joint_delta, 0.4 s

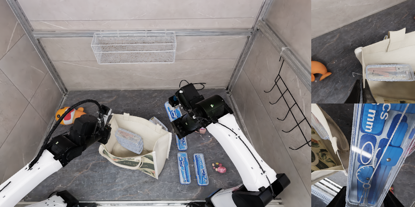R joints 30 81 98 -85 0 -1, 243 -161 292, 33 19 -92, 52 -86 0, 55. L joints -33 59 52 -31 -13 0, 294 153 235, 76 -24 -61, -39 -91 -13, 3. Camera -130 -61 886, 65 0 -76, 0 -100 -1

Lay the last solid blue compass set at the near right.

R348449443538495465493 L500500500500500500497
